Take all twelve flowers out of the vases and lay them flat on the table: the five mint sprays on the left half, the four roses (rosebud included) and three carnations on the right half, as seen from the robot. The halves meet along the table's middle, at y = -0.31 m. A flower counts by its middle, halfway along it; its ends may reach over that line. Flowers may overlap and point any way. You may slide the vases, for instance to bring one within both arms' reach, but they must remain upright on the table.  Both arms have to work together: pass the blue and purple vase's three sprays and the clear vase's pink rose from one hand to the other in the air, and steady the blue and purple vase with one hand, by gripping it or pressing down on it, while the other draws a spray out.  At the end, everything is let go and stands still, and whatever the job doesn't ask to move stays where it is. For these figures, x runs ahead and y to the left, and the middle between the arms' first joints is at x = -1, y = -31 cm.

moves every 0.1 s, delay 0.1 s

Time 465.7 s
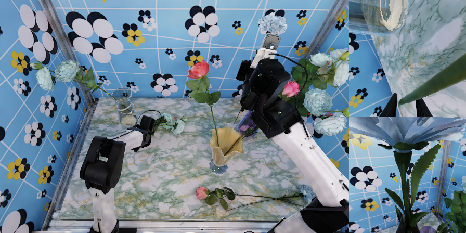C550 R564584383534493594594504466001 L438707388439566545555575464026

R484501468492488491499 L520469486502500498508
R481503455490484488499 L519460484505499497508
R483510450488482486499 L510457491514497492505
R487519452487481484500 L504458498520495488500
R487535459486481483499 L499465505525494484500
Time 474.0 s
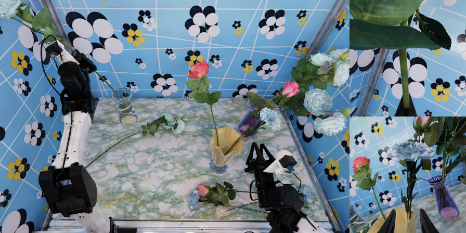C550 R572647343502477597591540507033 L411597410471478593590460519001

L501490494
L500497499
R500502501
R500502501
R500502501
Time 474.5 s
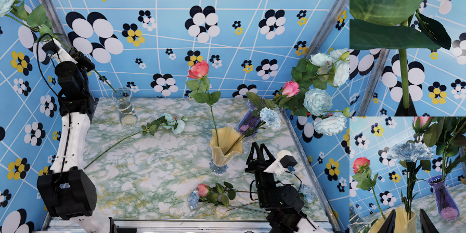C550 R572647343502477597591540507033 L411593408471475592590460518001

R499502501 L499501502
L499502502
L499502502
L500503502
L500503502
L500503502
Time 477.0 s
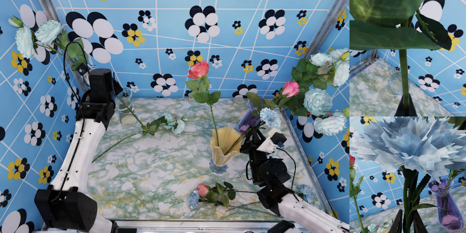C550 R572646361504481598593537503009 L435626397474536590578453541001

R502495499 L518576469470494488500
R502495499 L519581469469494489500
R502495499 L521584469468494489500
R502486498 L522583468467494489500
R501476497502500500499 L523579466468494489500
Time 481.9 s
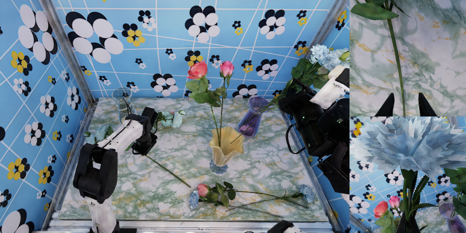C550 R576585351505498600587550497002 L468700368501599517558486580033

R507574477470508513499 L535463513529519489500
R507577475470509513499 L537462516531520487500
R508580474471511512499 L540458520534520486500
R507583474470512511499 L541454522535521486500
R508583473470514509499 L543451522536521486500
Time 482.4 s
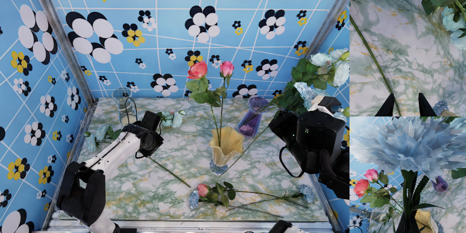C550 R575611344509534594577558472002 L479691368517589541571460558033

R510579472471515509499 L544448521537521485500
R512575472472516508499 L544446518538521485500
R512572472472516508499 L543443516539521485500
R512568470473517508499 L543439514540521485500
R513566469473517507499 L543436512540521485500
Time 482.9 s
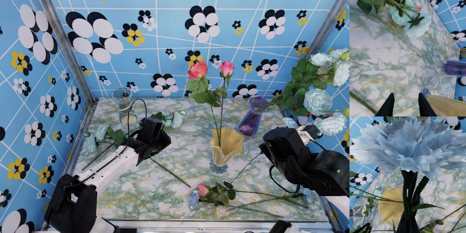C550 R577639335517564575565550443002 L492682371539568562573436524033

R515563468473518506499 L543433509541522485500
R517560467473519506499 L542430505542522484500
R518556466473520505499 L541429501543522484500
R519554465474520505499 L540427497543521484500
R520552465474520504499 L540426494544521484500
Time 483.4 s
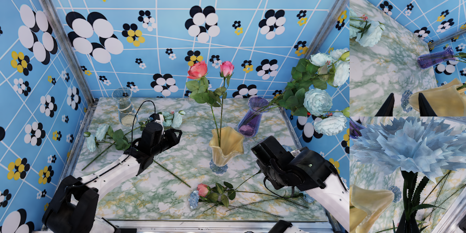C550 R582662326524585548546533418002 L505671373561538569565426484033

R521550466474520503499 L539430492543521485500
R523548468475520502499 L537437492540519486500
R524547469475520502499 L536440491538518487500
R524548472476520502499 L533446495531513489500
R523548476477520502499 L531449501525510491500
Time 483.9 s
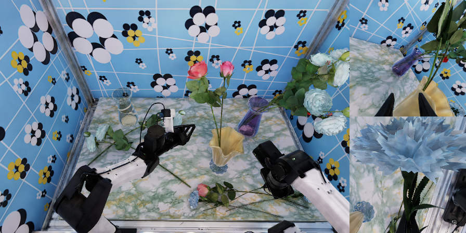C550 R591683317529595513520508402002 L518659373578506563549430447033

R519552481479517502499 L521451501520506492500
R515555485482515502499 L511457499516504493500
R508552491488510502499 L504466495513503495500
R502547496494505502499 L502471495511503496500
R499534499498502502499 L502472495511503496500
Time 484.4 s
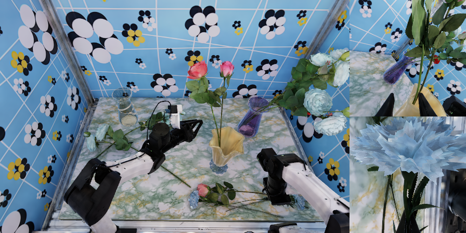C550 R599705311527595484497484401002 L524654375580497560544434439033

R499525500 L502472495511503496500
R500513499499501501525 L502474495510503496500
R501506496498501500525 L501479496507502496500
R501501493497501500518 L500486497505501497500
R501500490495501499500 L500492498
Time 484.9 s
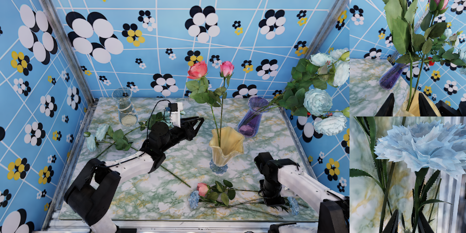C550 R598713313525596487497488401025 L525648374581490557540438432033

R502499488494501499500 L499496498
R502499488494501499500
R502499488494500499500
R502499489494500499500
R501499490495500500500
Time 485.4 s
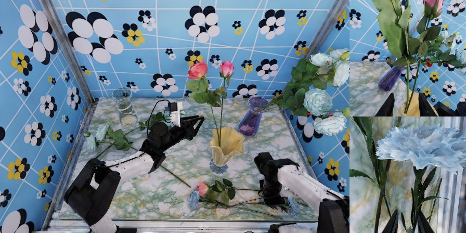C550 R598713312526596486497486401026 L525647374582488557539439431033

R501499493497500500500
R500499497 L500502500
L500504500
L500504501
L500504501
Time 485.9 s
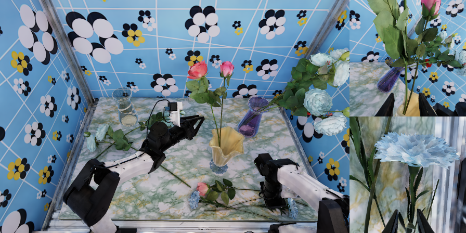C550 R598713310526595482497482402026 L525646373582487556539439431033

L500504501
L500504501
L500504500
L500504500
L500504501
L500504500
L500504500
L500503500
L500503501
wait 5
R497488503 L508501506499500501500
R495476505 L516500512
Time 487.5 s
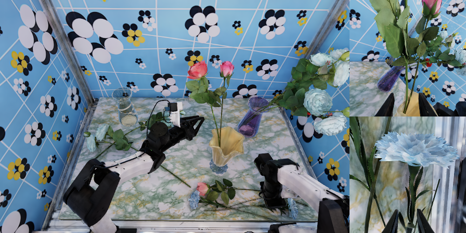C550 R598713310526595482497483402026 L525647373582488557539439431033

R492455507 L525498518498499501500
R490440506 L530495521
R491434501 L528494521
R494435495496502499500 L526494522
R495444494497502499500 L521496520
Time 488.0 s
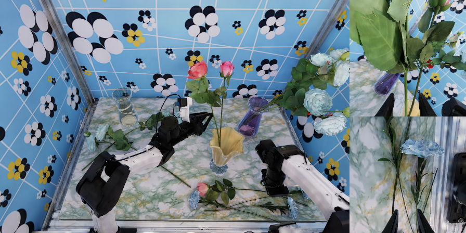C550 R595694317525596489498489401026 L535646379582490556539438432033

R496452497499502500500 L518496517
R496465498 L513497512
R497473500499501500500 L510497510
R498486498497501499500 L506497507501499500466
R499493495496500499500 L504497505501499500466
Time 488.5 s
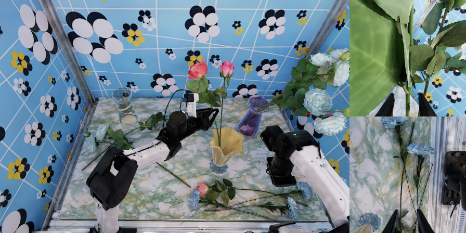C550 R593677320523597494496495400026 L540646383582491557540438433024

R499498492495500499500 L503496504501499500486
R500498493495500499500 L502497504
R499498494495500499500 L502497504
R500498494495500499500 L502497504
R500498494496500499500 L496487503500496500499
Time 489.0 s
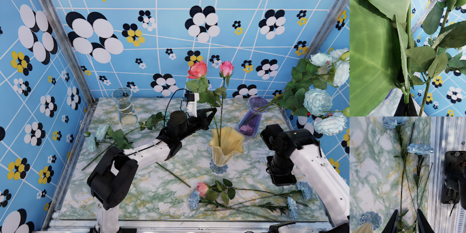C550 R593677320523597494497494400026 L541646383582491557540438433002

R501498492496501499500 L490478501499492501499
R501498492496501499500 L488456502499491501499
R502498491496500499500 L486434501500492501499
R502499491495500499500 L483415504503495499499
R502499490495500499500 L480412504503498499499
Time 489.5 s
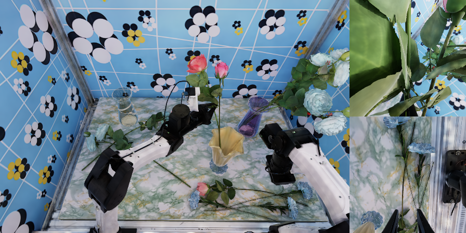C550 R593676321523597494496495400026 L540637386578495562545437437002

R502499490495500499500 L478421506
R502499490496500499500 L475432511499501502499
R502499490496500499500 L477440509499503503499
R502499490496500499500 L482448508498504503499
R502499490496500499500 L490464507496505504499
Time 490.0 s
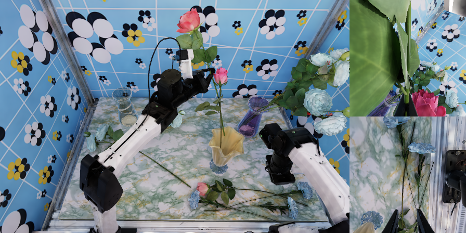C550 R593677321523597494496495400026 L532599389576485563543440433002

R502499490496500499500 L494476506494505504499
R502499490495500499500 L495487504493504503499
R502499490495500499500 L494491502494504502499
R503499490495500499500 L496500502494503502499
R503499490495500499500 L497505502495502502499
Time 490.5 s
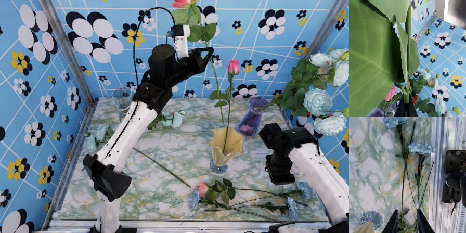C550 R592677321523597494496495400026 L529583391578485561541440432002

R503499490496500499500 L499509502496502502499
R502499490495500499500 L500508502497502501499
R502499490495500499500 L499505502
R503499490496500499500 L499504502
R502499490496500499500 L499504503
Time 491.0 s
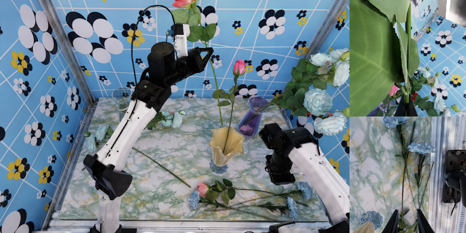C550 R592677321523597494496495400026 L529584391579488560541438433001

R502499490495500499500 L500503502
R502499490495500499500 L500503502
R502499490495500499500 L501503501
R502499490496500499500 L500502501
R502499490496500499500
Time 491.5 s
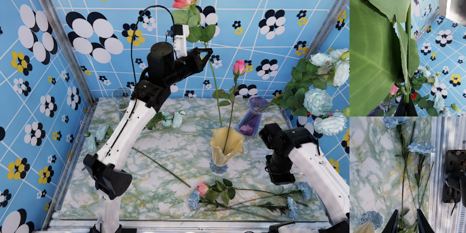C550 R592677321523597494496495400026 L529586391580489559541438433001

R502499490495500499500 L499497499
R502499490495500499500 L499496499
R502499490496500499500 L499496499
R502499490496500499500 L499496499
R503499490495500499500 L499496499
R502499490495500499500 L499496499
R502499490496500499500 L499496499
R502499490496500499500 L499497499
R502499490496500499500 L499497499
R502499490496500499500 L499497499
R502499490495500499500 L499498499
R502499490496500499500 L499498499
R502499490496500499500 L499498499
R502499491496500499500 L495496486499500503499
R502498491496500499500 L490494473498501505499
R501496497499494498508 L484495455496501510499
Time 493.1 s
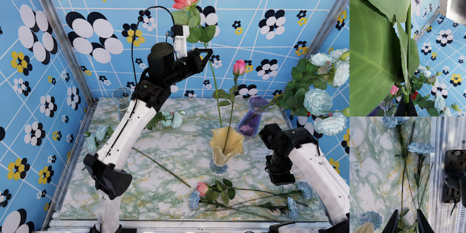C550 R592677321523597494496494400026 L528586391580490560541437434001

R499494502502489497508 L479495440496502513499
R497490511508481496505 L480506433497503516499
R497488521513475494500 L486523432497504520499
R495485530518471493500 L493549438496504525499
R492484540522469493500 L497565445496503528499
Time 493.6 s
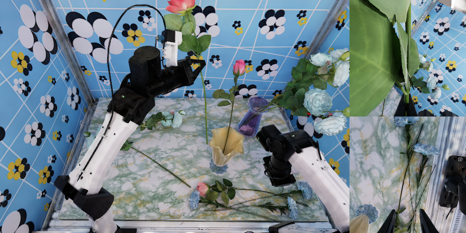C550 R591674320526597501513498401033 L520584370582502557548442434001

R488483550527468494500 L497576450496502530499
R483481559531468496500 L495577451498502530499
R479476566534468497500 L492573452500503529499
R476470570536468497500 L489571453502503529499
R474464571537468497500 L487569454503504528499
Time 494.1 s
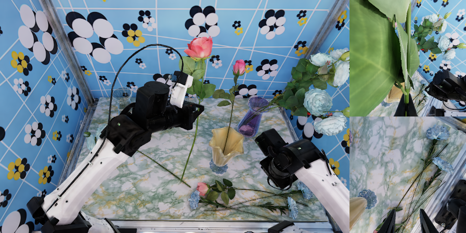C550 R589670325528593525551508414033 L520611349580531551560457432001

R473459571538468497500 L486571455503504528499
R471454571539468498500 L485572457503504528499
R469450570540468498500 L484572459504504528499
R466446569540467497500 L483572460504505528499
R463443567541467498500 L482573461504505528499
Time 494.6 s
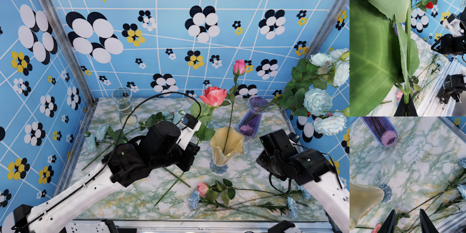C550 R584664336518582554580520443033 L518637330571554545563479426001

R459439566541467498500 L485570464505505528499
R457436564542467499500 L488568466505505528499
R456433562543467499500 L495558473505505526499
R456430560544467499500 L500551479505504525499
R458430558544470500500 L512546485505504525499
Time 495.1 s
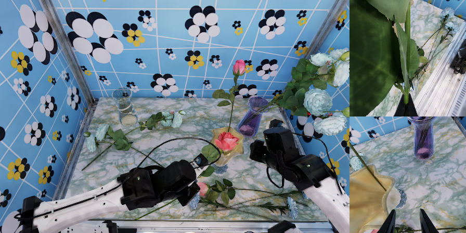C550 R574658348497568573597521484033 L518661314557572540558500418001

R459428556544472501500 L521543487505504526499
R464437556539479503500 L533539494505503527499
R469445556534486504500 L542532501505502526499
R477449546529492506500 L545535511505500526499
R484450536527495507500 L542540516505500527499
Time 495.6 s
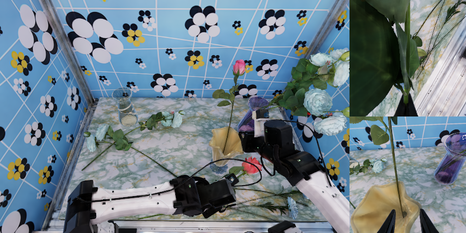C550 R564654360479555581598517514033 L535677310536585539549519415001

R489447528526497508500 L534548518504500527499
R491448526525498508500 L526552519504500527499
R492450525524498508500 L513552516503500524499
R493451524523499507500 L505551513503500521499
R493452523523499507500 L492547509503500516499
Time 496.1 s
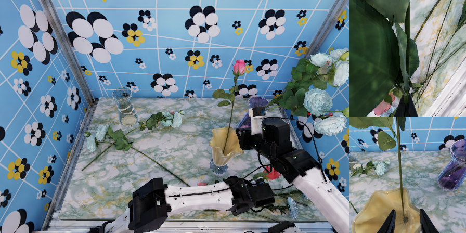C550 R562652362477552582597516517033 L556697316516590541543531415001

R493455521521499507500 L488544507503500512499
R494458519519500507500 L486535504503500509499
R494463517517500507500 L488530503503500507499
R495466514515500506500 L489522503503500506525
R496469512514500505500 L489515503503500507525
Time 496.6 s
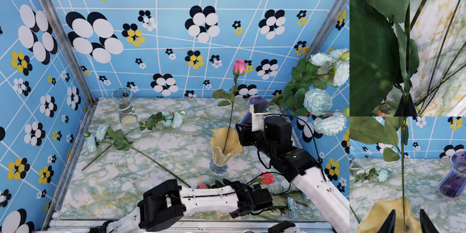C550 R562648365475545586597517520033 L556709318510590542541534416004

R497473509512500505500 L488511502502500507518
R497477508510500504500 L487510502502500508500
R498482506508500503500 L487510502502500508500
R499487503505500502500 L486510501502500508500
R499492502503500501500 L487509501501500507500
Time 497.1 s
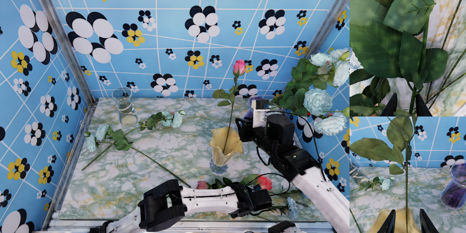C550 R561643368473536589596518521033 L556711318510590543541535416025

R500496500 L489506500501500506500
R500498500 L491504499500500504500
L494503499500500503500
L497502499
hold
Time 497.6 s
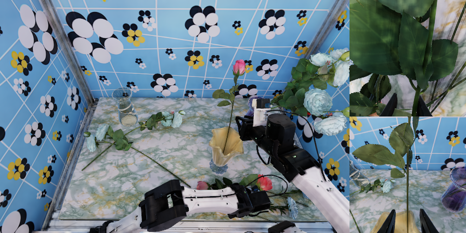C550 R561641368473534590596518522033 L553712318505590544540538417025

hold
hold
hold
hold
hold
hold
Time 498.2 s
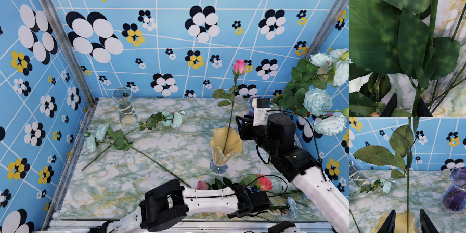C550 R561641368473534590596518522033 L553713318505590544539539417025

hold
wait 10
R497502509500500501500 L500485494
R494505518500499502500 L499472489
R491507528500498502500 L496457485
R489508533501497503500 L492446482500500499500
